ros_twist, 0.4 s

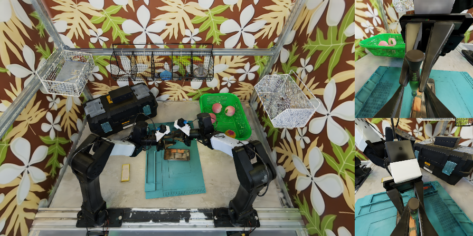R 348 -23 157, 16 93 -34, 99 -17 0, 12. L 349 -19 115, 17 -95 -25, -98 -18 0, 39. Camera -124 -43 886, 63 0 -78, 0 -100 0

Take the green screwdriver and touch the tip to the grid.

right_twist: {linear: {x: 0.000, y: 0.000, z: 0.000}, angular: {x: 0.00, y: 0.00, z: 0.00}}
right_gripper: {position: 0.000}
left_twist: {linear: {x: 0.000, y: 0.000, z: 0.000}, angular: {x: 0.00, y: 0.00, z: 0.00}}
left_gripper: {position: 0.000}
